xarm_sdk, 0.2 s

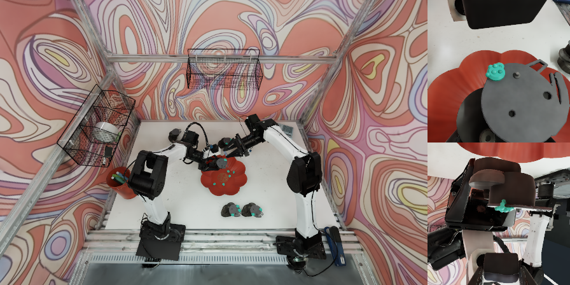R 327 43 213, -36 84 -41, -90 -42 -7, 30. L 319 89 118, 2 -85 -52, -100 -7 7, 56. Camera -143 55 895, 61 7 -79, 10 -99 0
right.set_servo_cartesian([326.9, 42.6, 213.4, -170.3, 65.6, -56.1])
right.set_gripper_position(268)
left.set_servo_cartesian([318.9, 88.8, 117.6, 171.9, -58.4, -79.3])
left.set_gripper_position(508)

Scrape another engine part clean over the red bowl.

right.set_servo_cartesian([316.3, 68.6, 184.3, -177.8, 65.9, -60.3])
right.set_gripper_position(0)
left.set_servo_cartesian([319.1, 88.8, 117.7, 171.8, -58.4, -79.2])
left.set_gripper_position(144)
